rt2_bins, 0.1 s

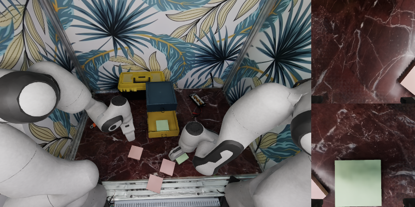R 219 -108 76, 2 -1 -100, 50 -86 1, 77. L 352 223 91, 0 0 -100, -92 -40 0, 76. Camera -67 64 872, 63 -2 -78, -1 -100 1

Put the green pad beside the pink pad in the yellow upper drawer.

0 128 128 125 128 128 127 1 128 128 128 128 128 128 0
